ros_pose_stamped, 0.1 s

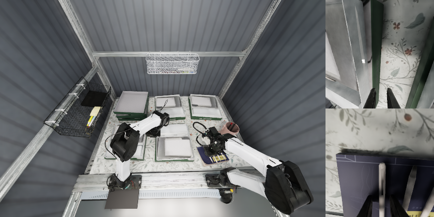R 159 -255 32, -1 2 -100, 23 -97 -2, 24. L 278 166 75, 0 41 -91, 0 -91 -41, 13. Camera -46 68 798, 63 0 -78, -1 -100 -1
right_pose: {position: {x: 0.1587, y: -0.2554, z: 0.0317}, orientation: {x: -0.993, y: -0.116, z: 0.006, w: 0.010}}
right_gripper: {position: 0.0238}
left_pose: {position: {x: 0.2776, y: 0.1655, z: 0.0746}, orientation: {x: -0.978, y: 0.000, z: 0.001, w: 0.208}}
left_gripper: {position: 0.0131}

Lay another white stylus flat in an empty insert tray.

right_pose: {position: {x: 0.1568, y: -0.2562, z: 0.0297}, orientation: {x: -0.993, y: -0.115, z: 0.009, w: 0.011}}
right_gripper: {position: 0.0244}
left_pose: {position: {x: 0.2776, y: 0.1655, z: 0.0746}, orientation: {x: -0.978, y: -0.001, z: 0.001, w: 0.208}}
left_gripper: {position: 0.0129}
